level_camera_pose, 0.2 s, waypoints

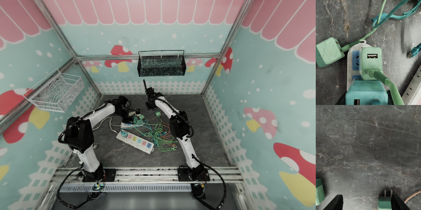R -60 702 559, -18 90 41, 90 -1 43, 57. L -204 709 417, 44 90 3, 13 -3 -99, 40. Camera 795, 0 77 63, 100 0 0
R485676390482590541590499543057 L449677354544590503513497401040

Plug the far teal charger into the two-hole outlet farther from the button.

R485676390482590541590499543058 L449678355544590504514498401000
